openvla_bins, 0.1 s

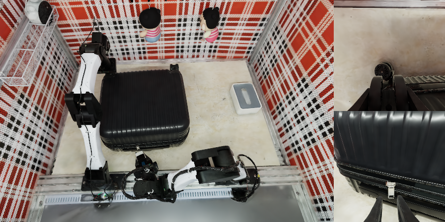R -120 192 841, -41 -71 58, 91 -36 20, 23. L -298 -210 987, -4 12 99, 100 -4 4, 44. Camera 930, -1 -50 -86

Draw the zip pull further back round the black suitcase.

127 126 131 128 130 125 64 128 128 128 128 128 128 2
